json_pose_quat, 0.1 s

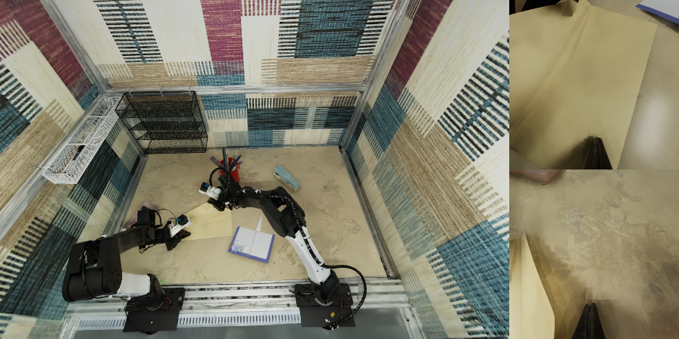R 396 147 22, 21 77 -61, 97 -26 1, 0. L 238 230 16, 33 -64 -70, -89 -46 1, 0. Camera -132 -74 906, 63 1 -78, -2 -100 -2
{"right": {"position": [0.396, 0.147, 0.022], "rotation": [0.266, -0.709, -0.549, -0.354], "gripper": 0.000}, "left": {"position": [0.238, 0.230, 0.016], "rotation": [0.206, 0.789, -0.475, 0.330], "gripper": 0.000}}

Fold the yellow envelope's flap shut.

{"right": {"position": [0.388, 0.148, 0.015], "rotation": [0.269, -0.714, -0.548, -0.344]}, "left": {"position": [0.240, 0.233, 0.008], "rotation": [0.194, 0.791, -0.478, 0.329]}}
